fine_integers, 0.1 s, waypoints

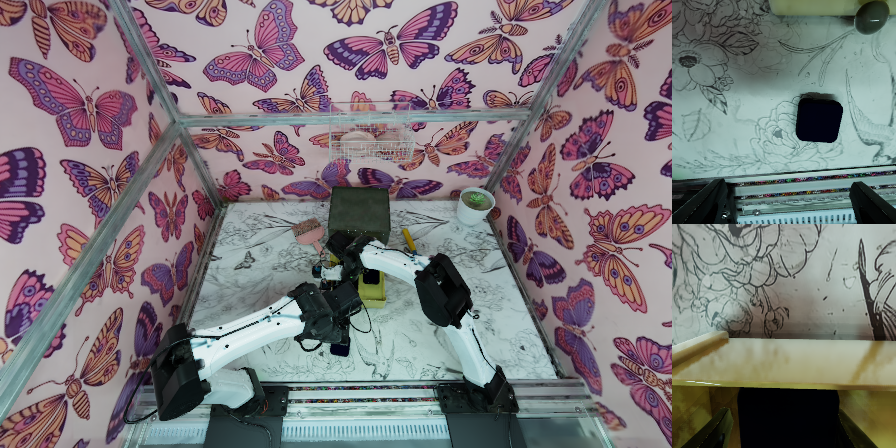R 321 47 29, -1 21 -98, 100 -8 -3, 68. L 139 104 132, 13 -3 -99, -11 -99 1, 83. Camera -105 61 898, 63 0 -78, -1 -100 -2
32061,4690,2922,-21873,-20097,-2040,6802,13938,10362,13164,31114,-1666,2017,8269

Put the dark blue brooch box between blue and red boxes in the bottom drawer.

32104,4770,7905,-21897,-20081,-2783,6779,13953,10426,13184,31136,-1667,2007,8280
